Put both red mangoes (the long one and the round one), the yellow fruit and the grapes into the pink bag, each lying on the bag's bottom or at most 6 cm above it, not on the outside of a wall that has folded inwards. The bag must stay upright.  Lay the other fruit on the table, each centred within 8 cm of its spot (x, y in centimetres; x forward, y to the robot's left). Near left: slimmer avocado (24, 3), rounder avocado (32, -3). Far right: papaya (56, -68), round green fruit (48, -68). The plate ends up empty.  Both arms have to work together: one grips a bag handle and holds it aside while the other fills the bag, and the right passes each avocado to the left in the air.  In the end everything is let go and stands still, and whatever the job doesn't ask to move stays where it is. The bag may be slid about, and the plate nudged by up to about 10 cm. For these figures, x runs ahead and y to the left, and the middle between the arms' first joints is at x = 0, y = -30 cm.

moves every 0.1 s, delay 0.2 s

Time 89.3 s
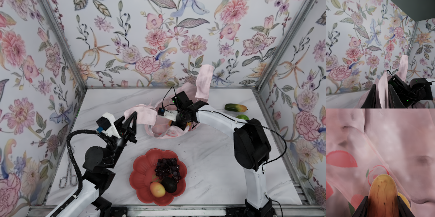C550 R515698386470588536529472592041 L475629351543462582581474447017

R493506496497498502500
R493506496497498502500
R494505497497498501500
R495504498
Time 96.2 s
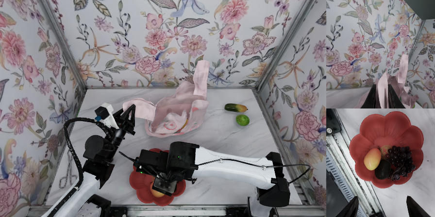C550 R500672305490598518536486592070 L473628358542468585579467449017

R489523503491515496500
R490519505492513497500
R492516506493512497500
R494513505494510498500
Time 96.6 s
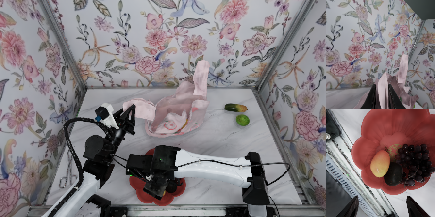C550 R495682304497599510546492589070 L473628358542468585579467449017

R497507504496508498500
R498505504496507498500
R498504505497507498500
R499506506497507498500
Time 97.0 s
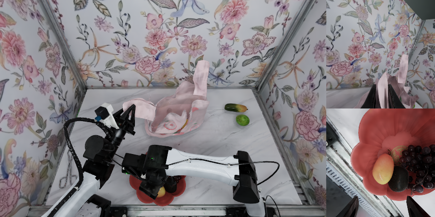C550 R493686305499600506550495586070 L473628358542468585579467449017

R501508505497507497500
R501508505496507496500
R500507505497506497500
R501504505497505497500
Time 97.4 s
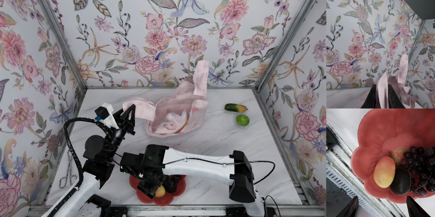C550 R492688305500600504553497585070 L473628358542468585579467449017

R504501504498505497500
R504499504499504498500
R506499504499504498500
R506499504499504497500
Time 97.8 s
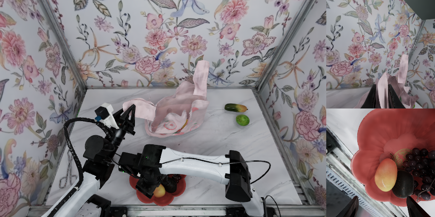C550 R491689305500600503554498584070 L473628358542468585579467449017

R506499504499504497500
R506499504499503497500
R505500502
R503501500
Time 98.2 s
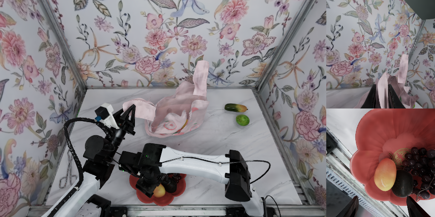C550 R491689306501600502557498582070 L473628358542468585579467449017

hold
hold
hold
hold
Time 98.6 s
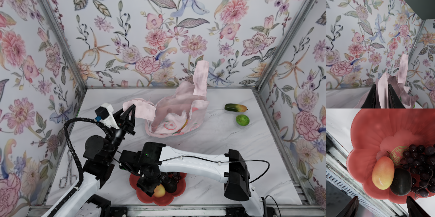C550 R492689306503600502557497582070 L473628358542468585579467449017

hold
R499504499503500502500 L493502497499499500490
R500509499506500503500 L487504495499498500490
R500518499511500505494 L484510494496495500490
R497519499517499508494 L485512493495494500490
R491516501519499512492 L488515494496496503490
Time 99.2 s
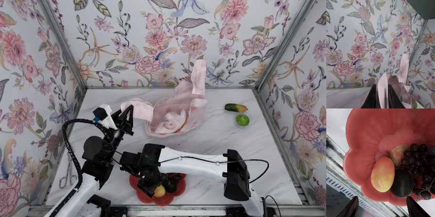C550 R494695306507600503558494581068 L469629357539468587581467452017

R486514505518499514495 L489517498496497506490
R485508509514501514500 L491515500497499507490
R486506512511501512500 L495513499499502510490
R486503511508501510500 L498510497502504512490
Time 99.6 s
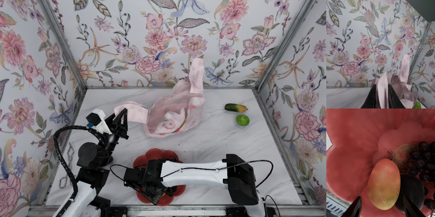C550 R495704304503599515556485581060 L464630355535469589584468456017

R488502509506500509500 L499508496503505513490
R491499507505500507500 L503506496502505512490
R494501507505500505500 L506504495501504511490
R495502507504500505500 L508502494501503511490
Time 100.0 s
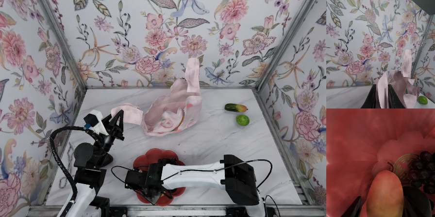C550 R493708306499598519558485580060 L461632355538470588586477455017

R497504507504500504500 L507502495500501512490
R498506506503500503500 L506501497499500512490
R497504505502499503500 L506500498498500511490
R498503504502499502500 L505499499498500508490
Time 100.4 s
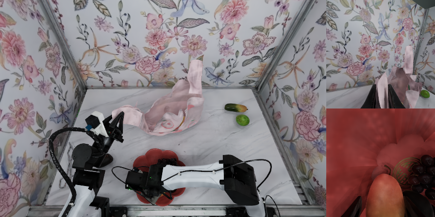C550 R492709307497598521558485580060 L462633353541472587588486454017

R499503503 L504499499499500505490
R500502502502499501494 L505498498499500506490
R500502502502499501494 L506497497499500508490
R500502502502499501488 L505496498499500507490
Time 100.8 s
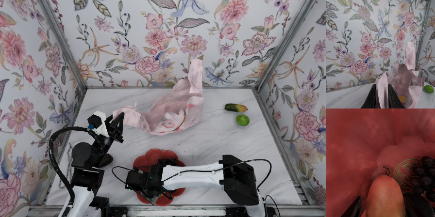C550 R492709307496598521558485580058 L462633353541475588589491455017

R499501502501499501488 L503496499499500505490
R498500502501499502488 L502496499
R499499501501500501488 L502496499
R499499501501500501494 L502496499
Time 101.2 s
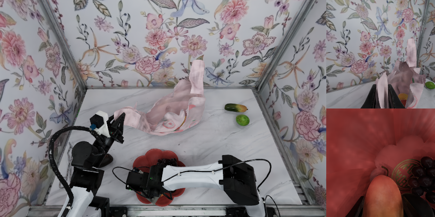C550 R492710307496598522558484580052 L463633353542478588589495455017

R499499501501500501494 L502495498
R499499501500500501494 L502495498
R499499501500500501504 L502496498
L501497499
